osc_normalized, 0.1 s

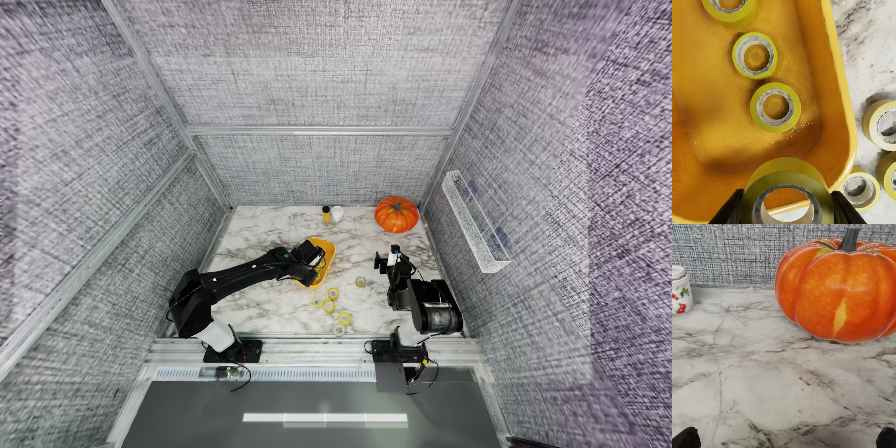R 362 -307 98, 97 1 -24, 1 -100 3, 93. L 250 40 107, 27 -18 -95, -59 -81 -1, 47. Camera -123 -70 878, 65 0 -76, 0 -100 0

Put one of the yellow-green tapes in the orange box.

[0.000, 0.000, 0.000, 0.000, 0.000, 0.000, -0.99, 0.054, -0.012, -0.049, 0.002, 0.006, -0.002, 0.25]
